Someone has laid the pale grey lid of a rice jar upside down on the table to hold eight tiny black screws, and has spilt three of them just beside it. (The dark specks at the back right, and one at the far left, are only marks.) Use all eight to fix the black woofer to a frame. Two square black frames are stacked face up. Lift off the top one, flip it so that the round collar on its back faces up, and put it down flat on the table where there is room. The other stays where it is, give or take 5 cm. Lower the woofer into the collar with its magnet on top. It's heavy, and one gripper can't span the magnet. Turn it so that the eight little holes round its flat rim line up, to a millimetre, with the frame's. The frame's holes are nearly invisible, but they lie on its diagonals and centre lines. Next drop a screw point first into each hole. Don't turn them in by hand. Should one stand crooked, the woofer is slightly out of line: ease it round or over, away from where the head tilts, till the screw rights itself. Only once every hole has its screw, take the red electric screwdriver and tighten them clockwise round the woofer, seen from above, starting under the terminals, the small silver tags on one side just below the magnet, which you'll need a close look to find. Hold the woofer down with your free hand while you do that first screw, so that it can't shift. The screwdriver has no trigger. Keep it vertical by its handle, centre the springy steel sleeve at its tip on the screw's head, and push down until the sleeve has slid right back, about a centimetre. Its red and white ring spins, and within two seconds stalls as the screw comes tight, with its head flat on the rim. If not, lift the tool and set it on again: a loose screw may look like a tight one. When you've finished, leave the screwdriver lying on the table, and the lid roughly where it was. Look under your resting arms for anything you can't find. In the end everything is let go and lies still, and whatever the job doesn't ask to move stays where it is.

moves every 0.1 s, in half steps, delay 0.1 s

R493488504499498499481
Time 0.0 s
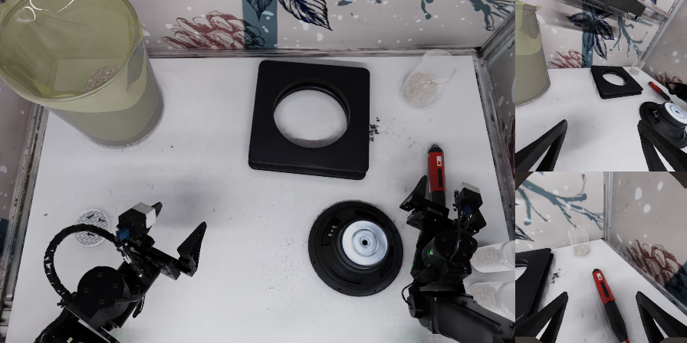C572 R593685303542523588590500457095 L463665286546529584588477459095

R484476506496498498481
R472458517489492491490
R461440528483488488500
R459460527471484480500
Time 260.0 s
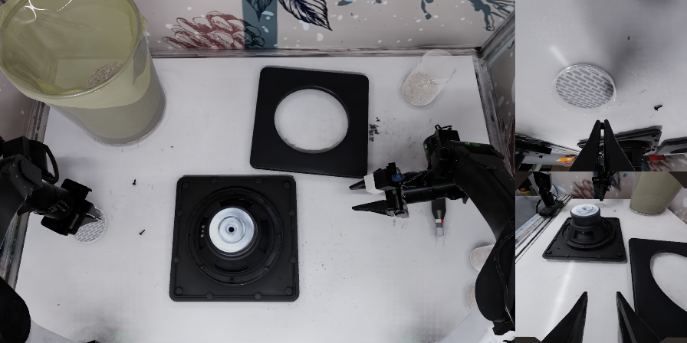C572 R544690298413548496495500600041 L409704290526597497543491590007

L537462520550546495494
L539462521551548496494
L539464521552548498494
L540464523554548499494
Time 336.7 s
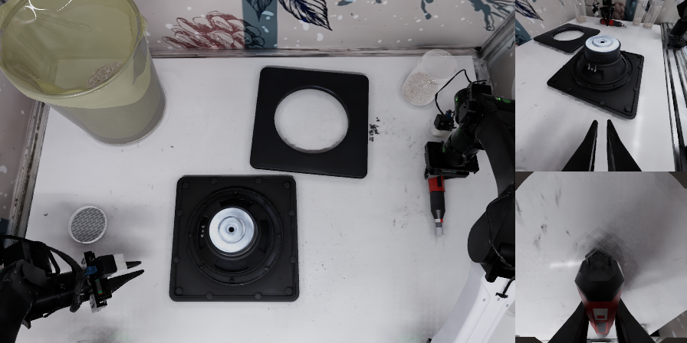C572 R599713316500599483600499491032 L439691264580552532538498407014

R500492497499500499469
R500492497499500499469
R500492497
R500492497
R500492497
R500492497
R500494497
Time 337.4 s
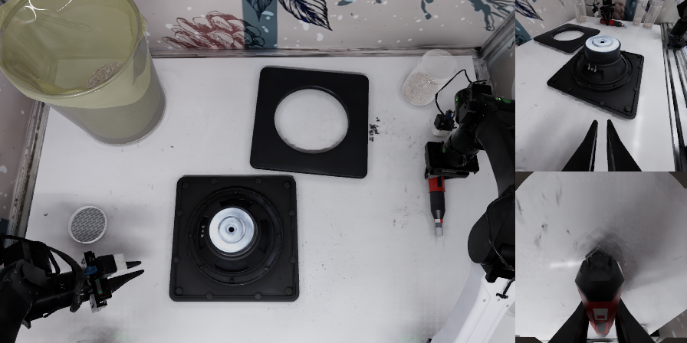C572 R599713316499599483600499491032 L439691264580552532538498407014

R501494499
R500496500
R501496501
R500496503
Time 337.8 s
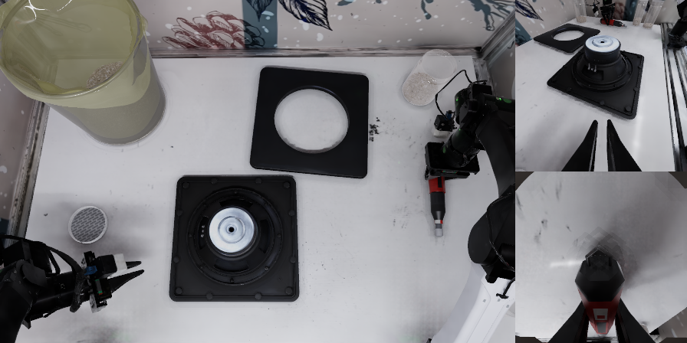C572 R599713316499598482600499491032 L439691264580552532538498407014

R503498503
hold
hold
hold
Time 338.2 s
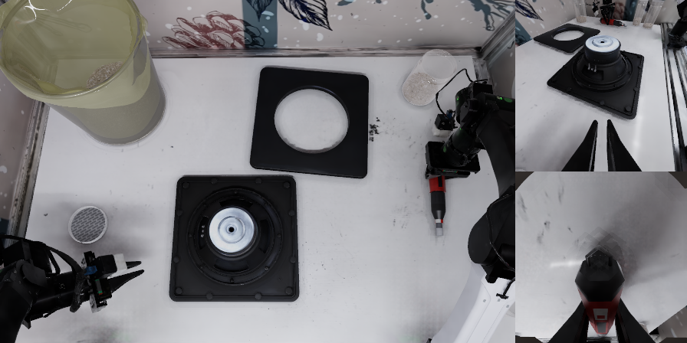C572 R599712316499598483600499491032 L439691264580552532538498407014

hold
R498476489
R494450479
R493418498501500501490
R494400520
R474414540511496506490
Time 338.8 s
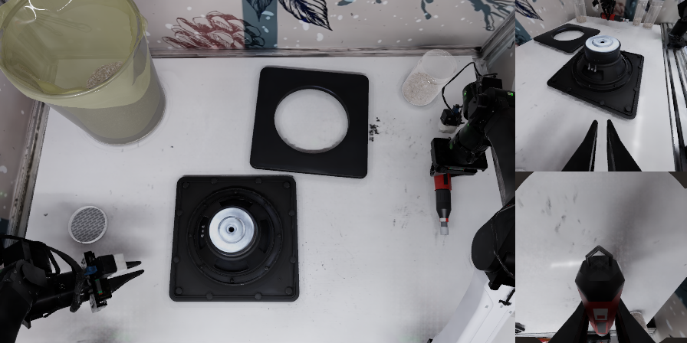C572 R600699318501599488600498491032 L439691264580552532538498407014

R452444539518492511490
R421486503516486515490
R405480495525482518490
R405460498540480517490
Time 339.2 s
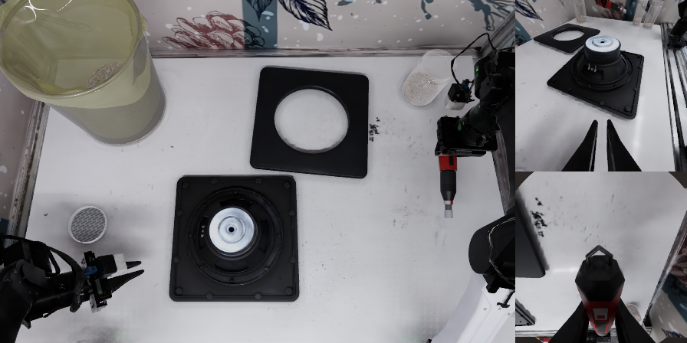C572 R592690320498600496600502496032 L439691264580552532538498407014

R413442521556480516490
R417444528559480516490
R417456531556478519490
R415462535553474519490
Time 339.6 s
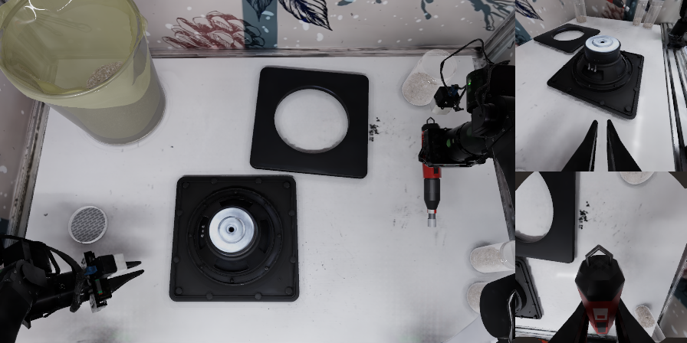C572 R581679317492598516600507504032 L439691264580552532538498407014

R414464533553472519490
R412458535556472519490
R411452533556470519490
R412444535557468521490
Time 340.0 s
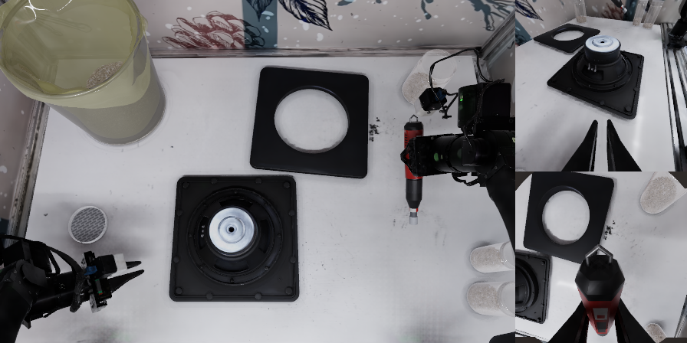C572 R568672315482591537597512519032 L439691264580552532538498407014

R411442536559468519490
R411444533557466521490
R410442532557466521490
R410438532557464521490
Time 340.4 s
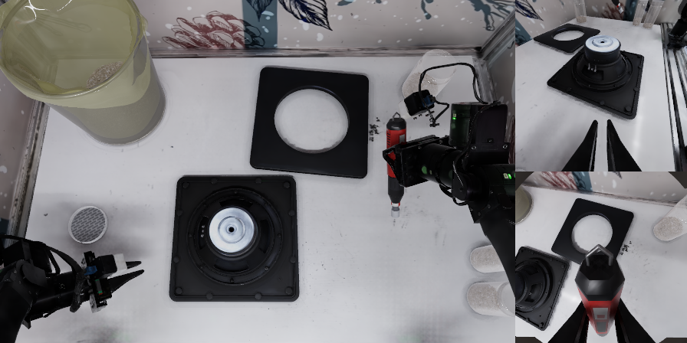C572 R558665315471581551594513533032 L439691264580552532538498407014

R410434532560464521490
R410430529560464521490
R410426526562462519490
R409426522563462521490
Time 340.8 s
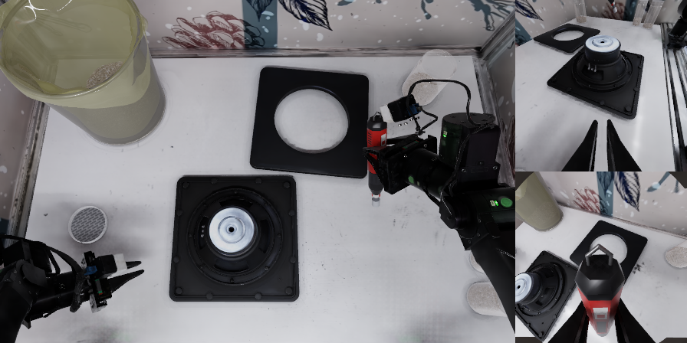C572 R547659315457567560587512548032 L439691264580552532538498407014

R409426519563462521490
R402436506557458521490
R398440496553456519490
R422450498545464516490
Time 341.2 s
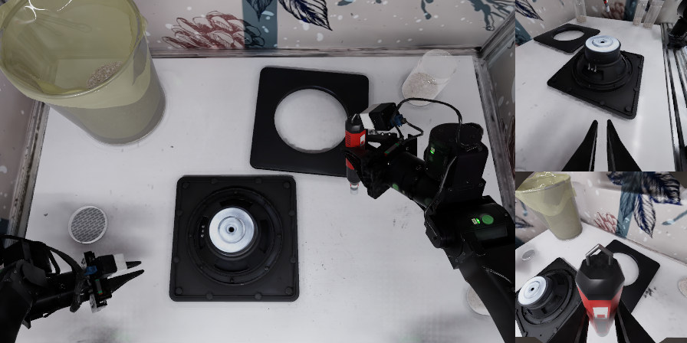C572 R533653313441550563576507565032 L439691264580552532538498407014

R423454490536464516490
R418456485532462514490
R417460481528462512490
R410462477526456514490
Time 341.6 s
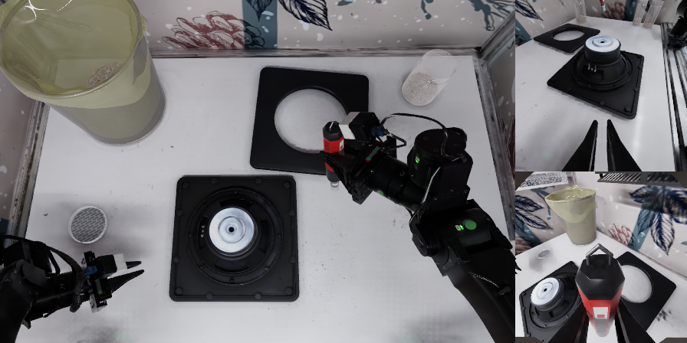C572 R524650310431543558566504575032 L439691264580552532538498407014

R410462477525456512490
R417462484525460512490
R409460484524458514490
R406456484525456515490
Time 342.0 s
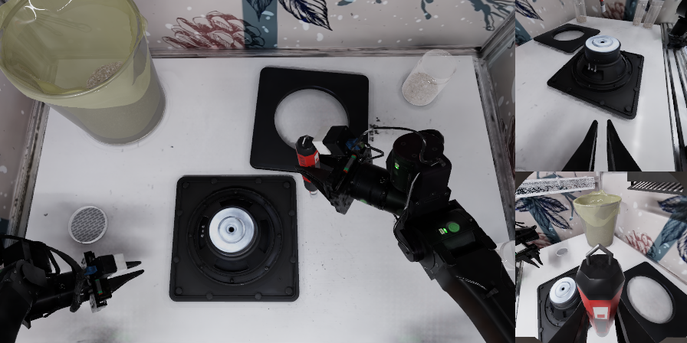C572 R512648303420540545551504586032 L439691264580552532538498407014

R414458487523460516490
R413458482523456516490
R410460479523454516490
R416464482523458516490
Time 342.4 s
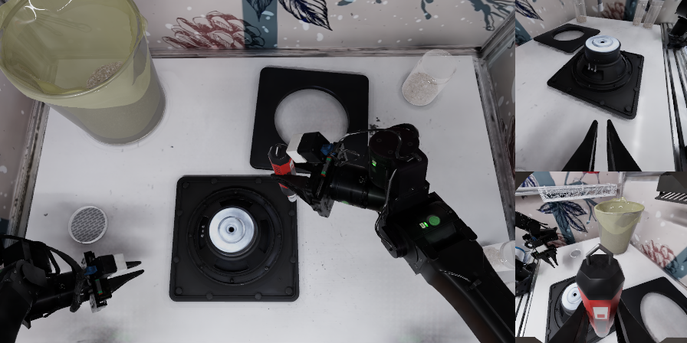C572 R501644299412535531534502594032 L439691264580552532538498407014

R410468477521456516490
R408472474519456518490
R415474478519460518490
R413480474519458518490
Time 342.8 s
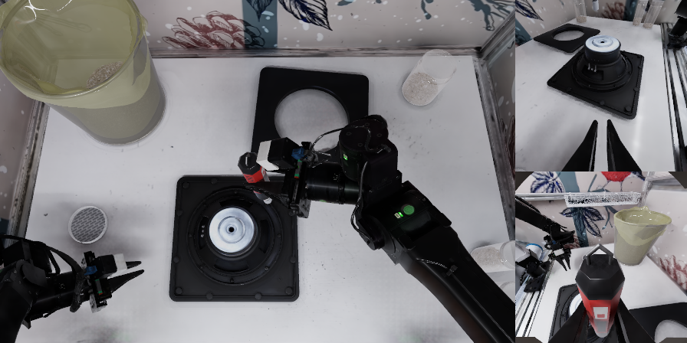C572 R491642295407532518519501598032 L439691264580552532538498407014

R411482471518454519490
R419482477518458519490
R413484471518456519490
R412488467516456520490
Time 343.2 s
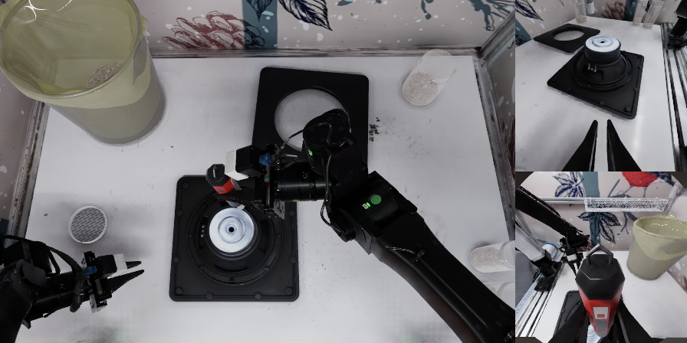C572 R480641290404528502502500600032 L439691264580552532538498407014

R419488471516460520490
R422508469512458519490
R423524470509456519490
R437522479509464516490
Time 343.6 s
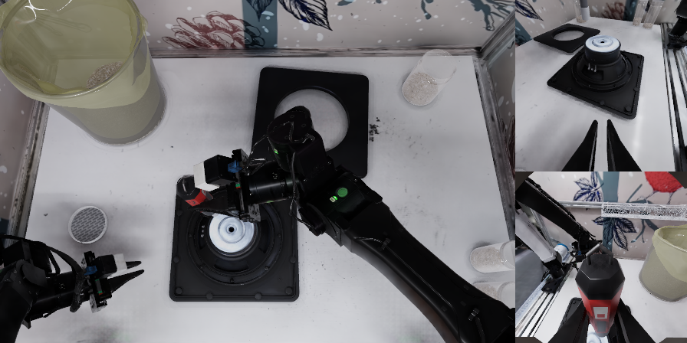C572 R469641285404524486485498599032 L439691264580552532538498407014

R446542479505464514490
R454556480501466513490
R460554486501468513490
R459570488498468513490
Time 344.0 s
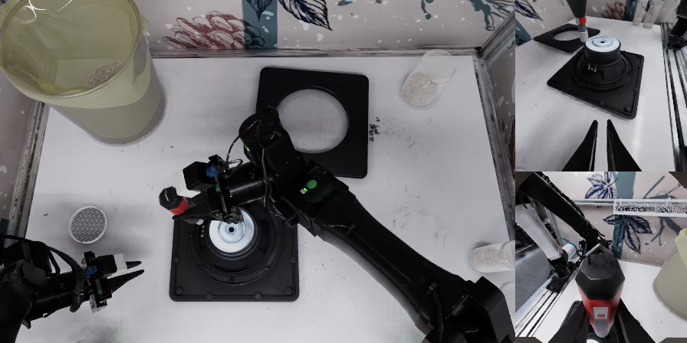C572 R461649283407523472471502596032 L439691264580552532538498407014

R464570490498470513490
R471552492501474513490
R478544493505480514490
R485536495506484516490
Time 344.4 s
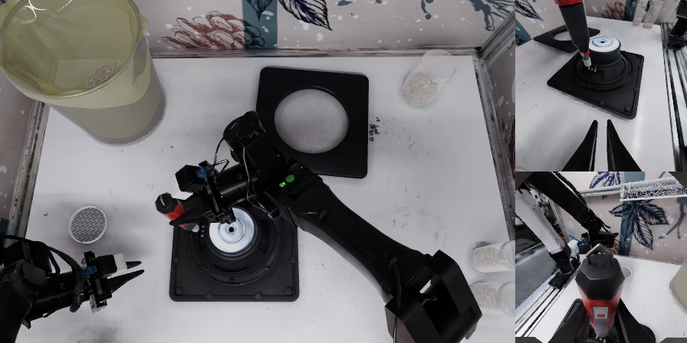C572 R458658283409522464465507593032 L439691264580552532538498407014

R486536494506486516490
R488544492507488513490
R490552493504488510490
R492556491502488509490
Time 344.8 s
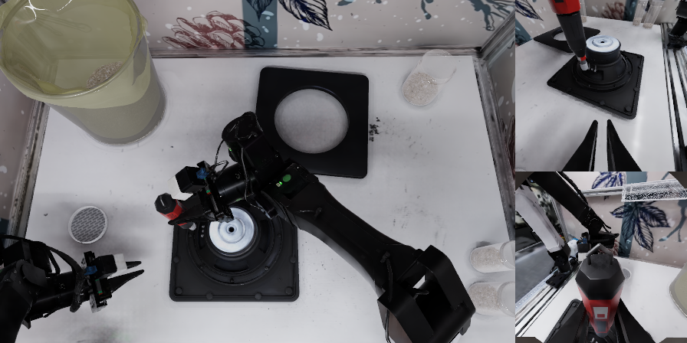C572 R457660283409521463463504593032 L439691264580552532538498407014

R493554490502488509490
R495554488502488509490
R495552488502488509490
R495552488501490510490
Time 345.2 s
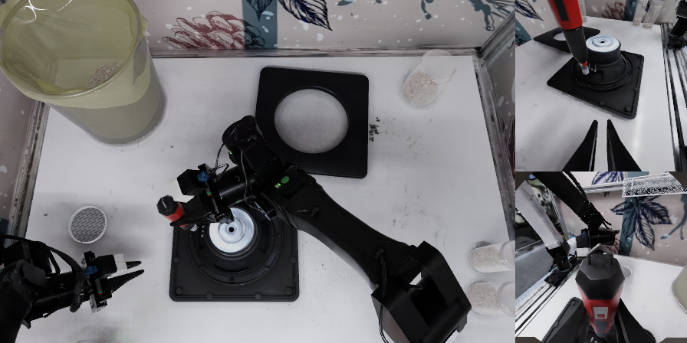C572 R457663283409521463463504593032 L439691264580552532538498407014

R495548488501490510490
R495542488500490508490
R493534490501490507490
R493530490501490507490
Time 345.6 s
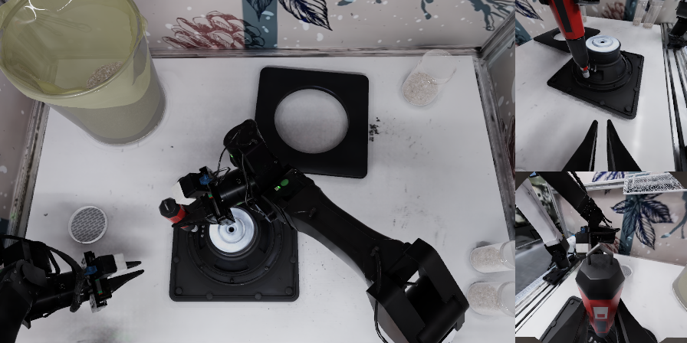C572 R457665283409520463463503593032 L439691264580552532538498407014

R495530488501490507490
R495530488501490507490
R496528490500490506490
R496518493500492506490
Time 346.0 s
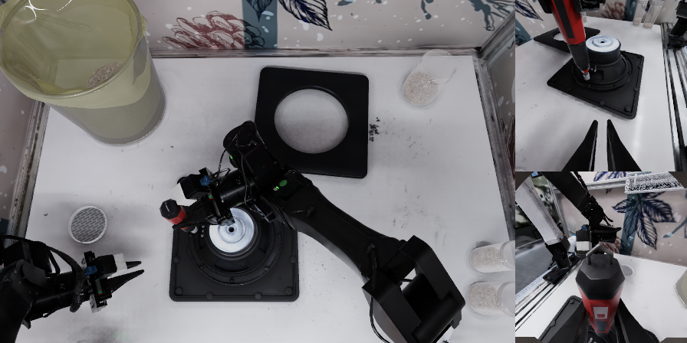C572 R457669282410519461461504592032 L439691264580552532538498407014

R496502496504496507490
R499490499505498506490
R500494500
R501494501
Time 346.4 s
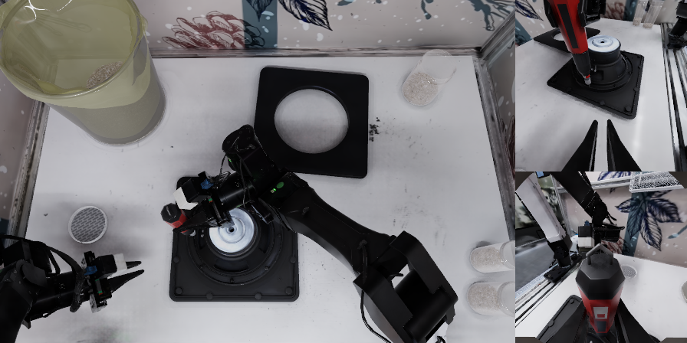C572 R457670281411517459459502591032 L439691264580552532538498407014

R500494503
R500494503
R500494503
R500494503
R500494503
R500494503
R500494503
R499494501
R499494501
R499494501
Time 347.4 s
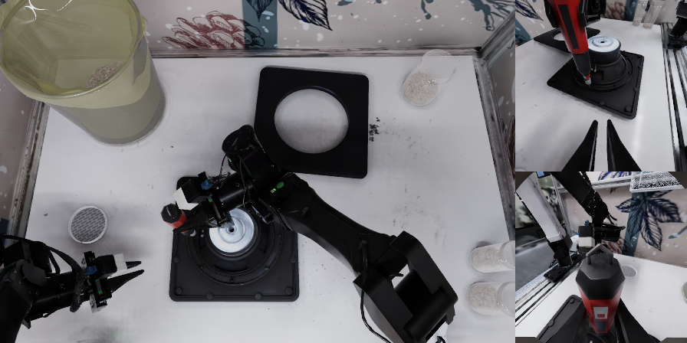C572 R457670281411517459458502591032 L439691264580552532538498407014

R500494503
R500494503
R499494501
R499496501
hold
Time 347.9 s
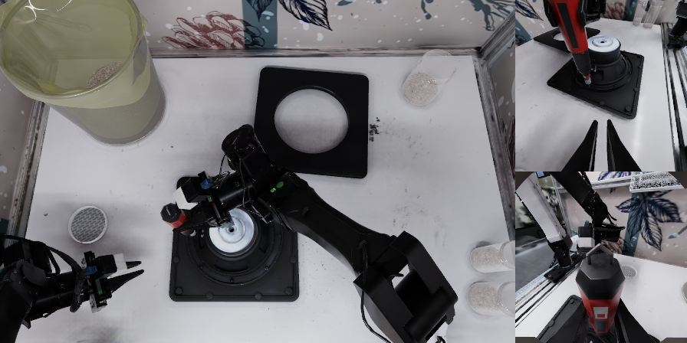C572 R457670281411517459458502591032 L439691264580552532538498407014

R500496500
L509520483491506511486
L518540467482514522486
R500496500 L526552454476518536500
L526558449473516544500
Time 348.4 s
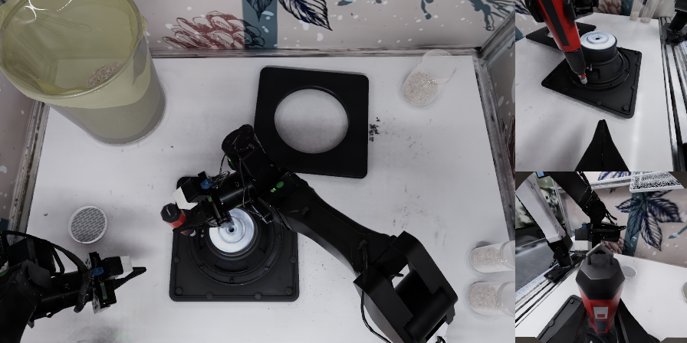C572 R457670281411517459458502591032 L442694261578558524531497405000

L517556457478506550500
L507554466482496554500
L502546482492482553500
L502536496501472551500
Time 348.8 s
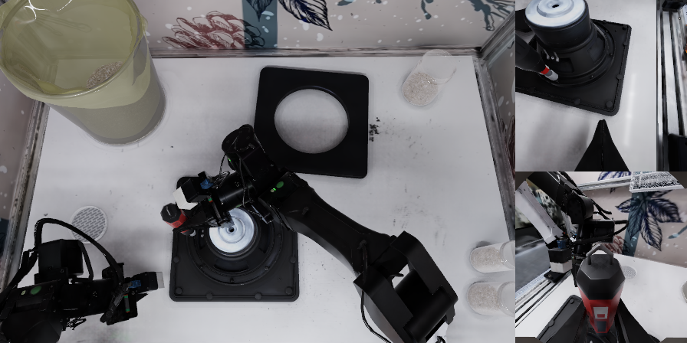C572 R457670282411518459458502591032 L447699254565575514523499403000

L507520510513458537500
L509508522520450525500
L510498532519442509500
L514488539517438498500
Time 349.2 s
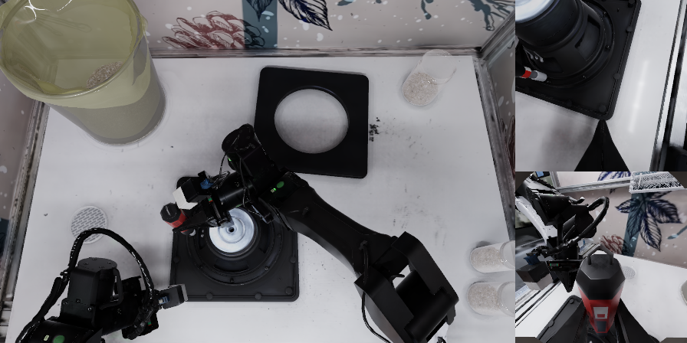C572 R457669282410517459459501591032 L452700251550583526529512405000

L514484544513434491500
L517480547512434486500
L518478552509432483500
L522476553508430482500
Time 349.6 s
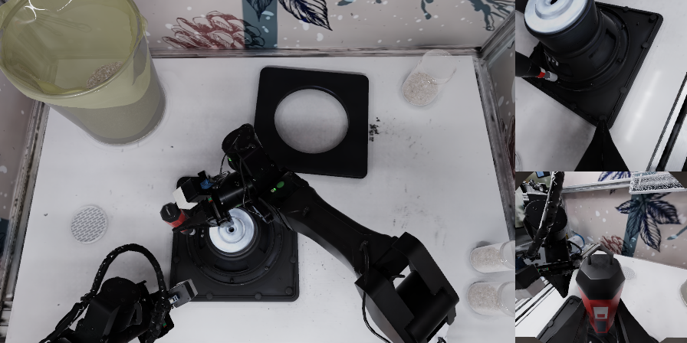C572 R457669282410517459459501591032 L457698253544580540552514415000

L528474553506428480500
L532472552508428479500
L543462553512426475500
L556448552518426467500
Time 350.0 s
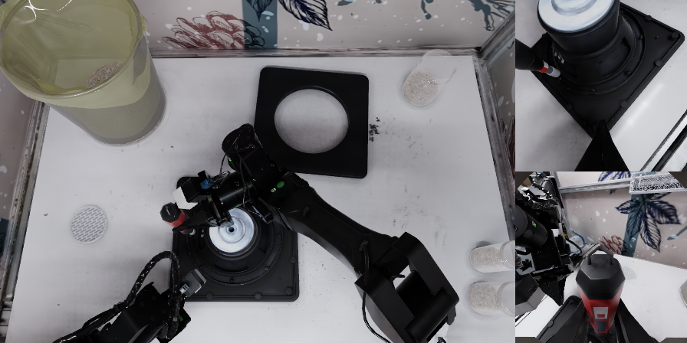C572 R457669282410517459459501591032 L462700254535581546571509430000

L567452549521434464500
L569460545521440464500
L560478548521454470500
L553488549521464473500
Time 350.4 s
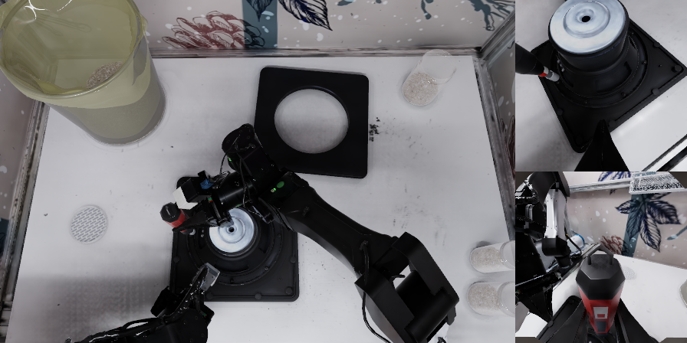C572 R457669282410517459459501591032 L471700255529578555584506446000

L542488546519474477500
L532488538518482478500
L523494531516486482500
L516500526515490486500
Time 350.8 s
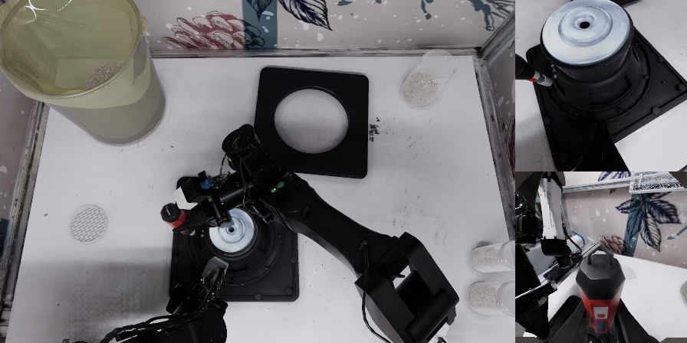C572 R457669282410517459459501591032 L475701258529575559588503453000

L505506523513490491500
L499506520512492492500
L498504518512492492500
L496506517512492495500
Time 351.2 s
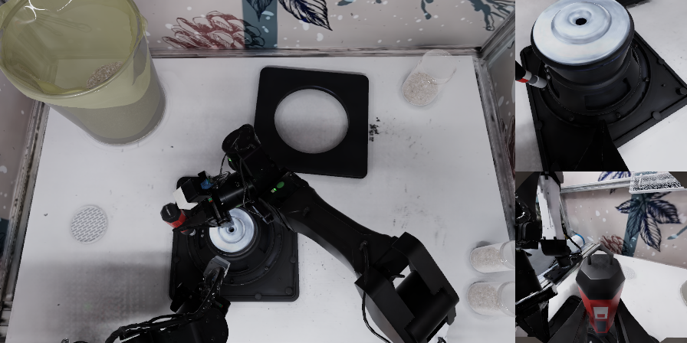C572 R457669282410517459459501591032 L476704259531574560588501453000

L495508515512492495500
L496502517512492495500
L496496517512492495500
L501490518512492495500
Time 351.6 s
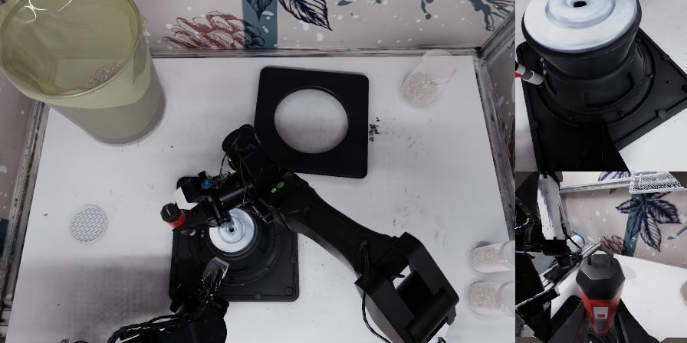C572 R457669282410517459459501591032 L475706259531574560588501453000

L498492518510492496500
L496492517510492496500
L496492517510492496500
L497494514509492498500
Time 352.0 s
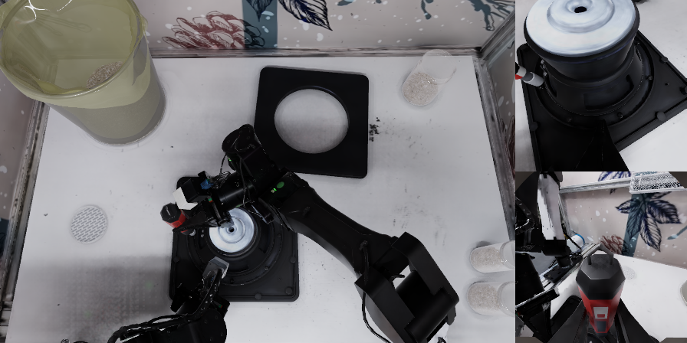C572 R457669282410517459459501591032 L476705259531573561589501454000

L497496511507494499500
L498498507
L498498504
hold
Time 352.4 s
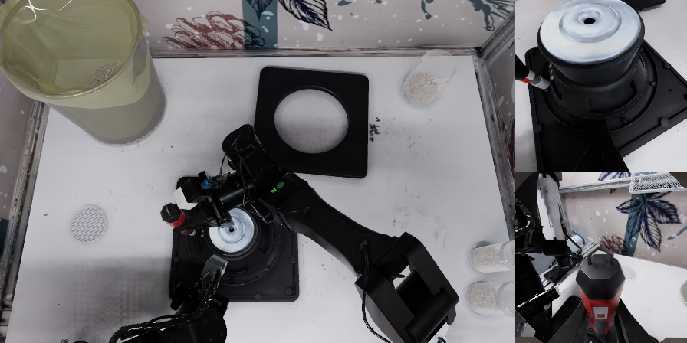C572 R457669282410517459459501591032 L475704261530570565590502457000

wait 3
R497500500 L499506499
R494498497 L499510499
R492496494 L500514500
R492494494 L503514500
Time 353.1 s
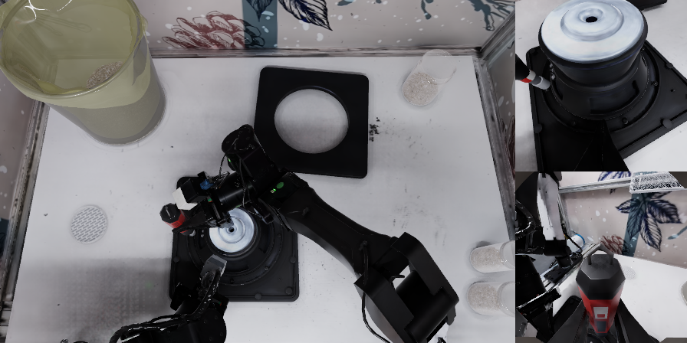C572 R456669281411518459458502591032 L475706261529570565590502457000

R494496497 L504510502
R497496500 L504510502
R500500500 L500500500500500500500
hold
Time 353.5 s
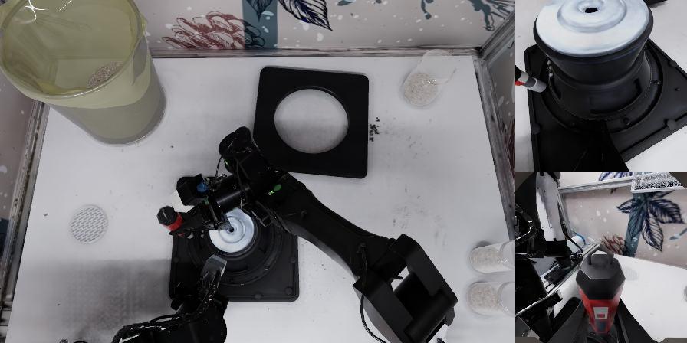C572 R455669280411518459458502591032 L475707261529570565590502457000

L499500499
R499496501 L499498499
R499494501 L497496497
R499494501 L497498497
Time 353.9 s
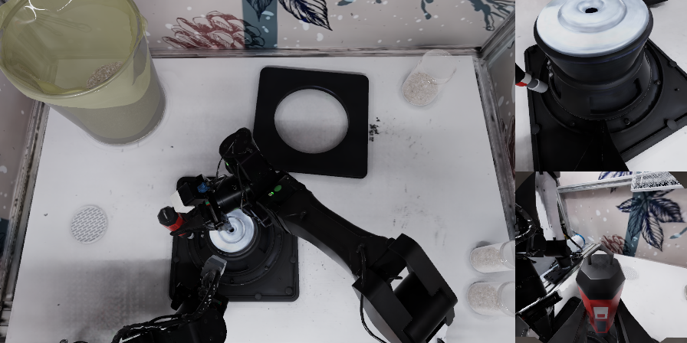C572 R455670280411518459459502591032 L475707261529570565590502457000

R500496500 L492506491497500506500
R500496500 L489512488495502507500
R500496500 L484516485493502510500
L479520484492502512500
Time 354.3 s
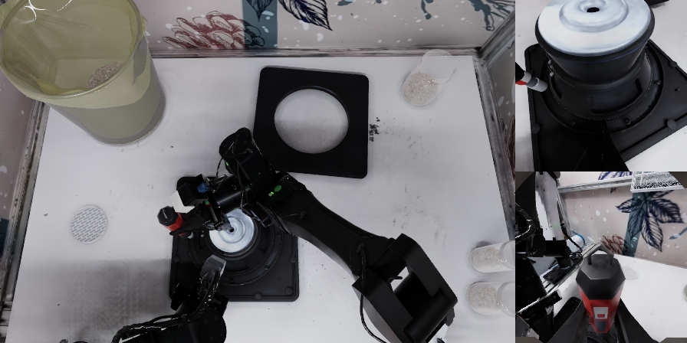C572 R455670280410518459459502591032 L475707261529570565591502458000

L477526481491504514500
L474530481489504515500
L471534478489504518500
L468536475488506519500
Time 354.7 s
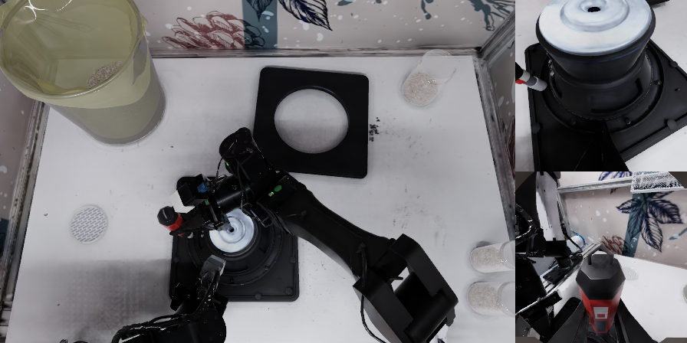C572 R455669280410517459459501591032 L474707261529570565591502458000

L468536475488506519500
L470536476488504519500
L470536476488506519500
L470536476488506519500
L470536476488506519500
L470536473488506519500
L470534476487504518500
L471534478487504518500
L485512489493502510500
L499490501501500501500
L500492503
L504496504
L496510498495500507500
